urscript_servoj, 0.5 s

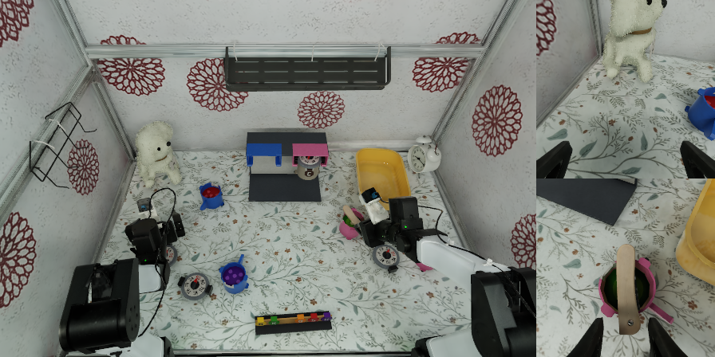R joints 5 84 41 -10 -13 -13, 363 -226 92, 62 28 -73, 41 -91 -1, 43. L joints 8 91 23 45 -7 -3, 389 378 104, 90 23 -36, 26 -97 2, 95. Camera -124 62 897, 64 -1 -77, -2 -100 0
servoj([0.0938, 1.4729, 0.7216, -0.1674, -0.2351, -0.2191]) # right
rq_move(139) # right
servoj([0.1345, 1.5861, 0.4079, 0.7895, -0.1241, -0.0473]) # left
rq_move(2) # left

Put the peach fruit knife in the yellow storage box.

servoj([0.1031, 1.4765, 0.7498, -0.1641, -0.2339, -0.2230]) # right
